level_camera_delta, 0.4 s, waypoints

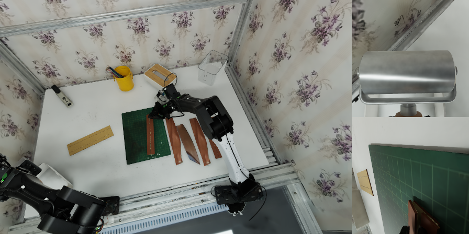R -144 856 504, -82 57 -9, 57 82 7, 6. L -591 731 179, -51 80 33, 57 2 82, 22. Camera 877, -1 86 51, 100 1 0

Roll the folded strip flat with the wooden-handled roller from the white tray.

R506502499498503494501 L579493589491522488478
